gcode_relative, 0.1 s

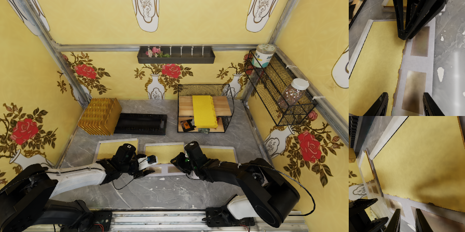R 240 -72 40, 35 66 -67, -27 -61 -74, 19. L 221 41 48, 24 -69 -68, -97 -17 -17, 46. Camera -76 -70 799, 64 -1 -77, -3 -100 -1

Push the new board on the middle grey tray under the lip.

T1 G91 G1 X-0.5 Y-2.6 Z1.2 A0.0 B0.0 C0.0 S20.0
T2 G91 G1 X2.6 Y-5.3 Z-1.2 A0.2 B-0.1 C-0.1 S47.5
